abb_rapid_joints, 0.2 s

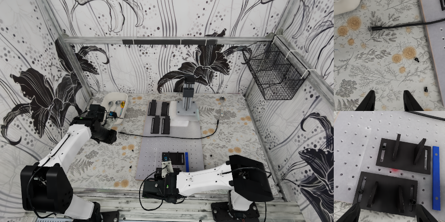R joints 81 96 57 -44 40 75, 156 -24 83, 66 0 -75, 4 -100 4, 68. L joints -8 88 70 -54 6 14, 334 249 146, 32 -12 -94, -38 -93 -1, 38. Camera -128 -11 869, 65 -3 -76, -7 -100 -2
T_ROB_R: MoveAbsJ [80.8,95.6,57.4,-44.5,40.4,75.0], vmax, fine, tool0;
T_ROB_R: g_MoveTo 68.5;
T_ROB_L: MoveAbsJ [-7.5,87.8,70.5,-53.8,5.6,14.1], vmax, fine, tool0;
T_ROB_L: g_MoveTo 38.1;

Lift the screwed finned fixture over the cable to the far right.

T_ROB_R: MoveAbsJ [82.5,99.9,61.1,-49.2,48.5,87.0], vmax, fine, tool0;
T_ROB_R: g_MoveTo 68.9;
T_ROB_L: g_MoveTo 38.2;
